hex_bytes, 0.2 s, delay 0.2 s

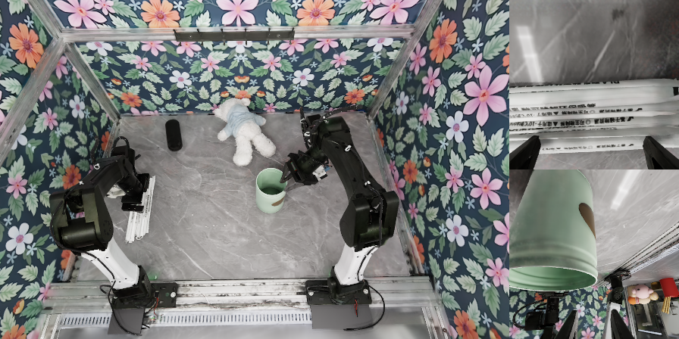R 90 741 373, -55 80 -24, 33 -5 -94, 30. L -424 913 402, -2 100 1, 0 -1 100, 96. Camera 941, -1 87 50, 100 1 0

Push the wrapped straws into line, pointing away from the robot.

800800800800800800B027AC8098007F37FA801000
